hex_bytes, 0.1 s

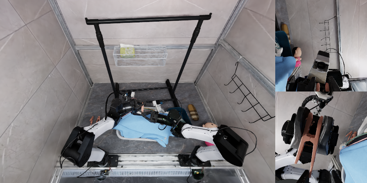R 35 643 350, -97 -3 26, 7 93 36, 33. L 39 612 414, 96 -3 26, 0 -100 -10, 16. Camera 890, 0 76 65, 100 1 0

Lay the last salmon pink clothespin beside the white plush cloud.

82681A7597B08127EA9FC84080775B81D848832FFF
